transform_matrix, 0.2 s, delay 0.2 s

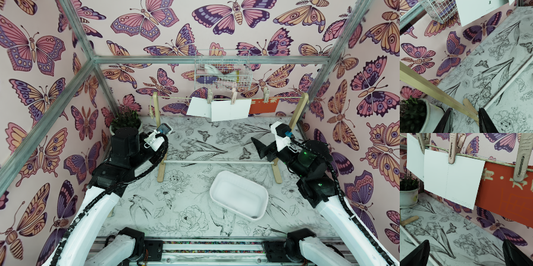R 314 -170 355, 85 53 -4, 52 -82 23, 81. L 306 196 332, 83 -39 -40, -55 -71 -44, 28. Camera -117 57 865, 65 0 -76, 1 -100 0
right matrix: -0.084 0.520 0.850 0.314 0.215 -0.823 0.525 -0.170 0.973 0.227 -0.043 0.355; gripper: 0.081
left matrix: 0.112 -0.547 0.830 0.306 -0.587 -0.710 -0.389 0.196 0.801 -0.444 -0.401 0.332; gripper: 0.028

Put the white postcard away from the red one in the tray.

right matrix: -0.242 0.565 0.789 0.311 0.349 -0.708 0.614 -0.148 0.905 0.424 -0.026 0.386; gripper: 0.080
left matrix: 0.005 -0.627 0.779 0.322 -0.692 -0.565 -0.450 0.164 0.722 -0.537 -0.436 0.380; gripper: 0.027
